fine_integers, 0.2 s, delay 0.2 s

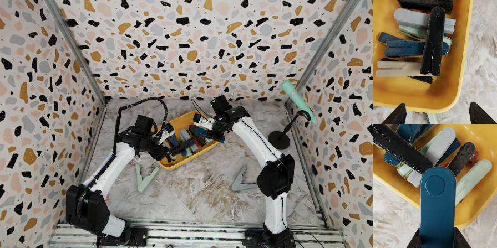R 414 -62 183, 22 32 -92, 93 -36 9, 30. L 333 149 184, 31 -44 -84, -75 -66 7, 64. Camera -90 33 986, 57 2 -82, 2 -100 -1
41353,-6184,18348,-24124,-16939,-5555,2968,33274,14884,18432,25349,-11110,6884,6350

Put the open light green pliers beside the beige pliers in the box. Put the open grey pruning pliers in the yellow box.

46314,-2442,10988,-20155,-20507,-6847,15,23793,25027,12473,30421,-3870,2458,8984
